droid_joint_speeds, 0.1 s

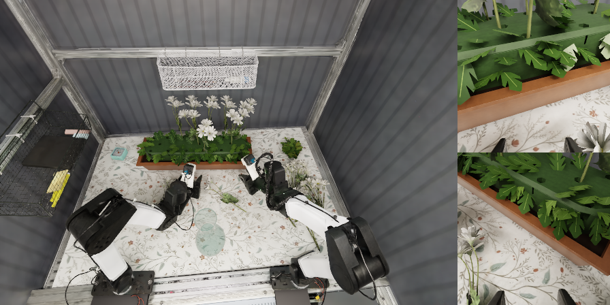R joints 19 76 35 11 -14 -11, 350 -131 150, 71 52 -48, 61 -79 4, 37. L joints -39 101 32 52 -20 -4, 372 75 105, 91 -30 -29, -32 -95 -2, 40. Camera -123 -39 880, 63 -3 -78, -3 -100 2

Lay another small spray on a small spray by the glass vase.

[0.14, 0.67, 0.02, 1.49, 0.54, 0.33, 0.58, 0.07, 0.22, 0.12, 0.37, 0.04, 0.08, 0.56]
